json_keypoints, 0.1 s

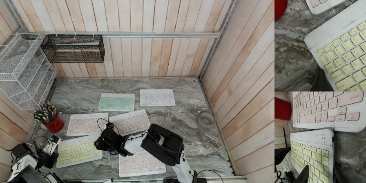R 219 147 27, 27 72 -64, 12 -69 -72, 41. L 170 381 16, 50 -12 -86, -37 -93 -8, 0. Camera -119 -60 908, 63 -2 -78, -2 -100 0
{"right": {"points": [186.3, 60.6, 103.8, 215.3, 167.6, 48.7, 222.6, 125.6, 4.9]}, "left": {"points": [110.2, 394.7, 119.7, 166.1, 371.3, 15.6, 173.4, 389.8, 17.3]}}

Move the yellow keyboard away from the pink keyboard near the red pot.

{"right": {"points": [169.8, 53.6, 81.3, 192.3, 163.6, 29.1, 198.1, 123.3, -17.1]}, "left": {"points": [105.6, 379.7, 115.7, 154.9, 348.7, 10.3, 162.6, 367.2, 10.4]}}
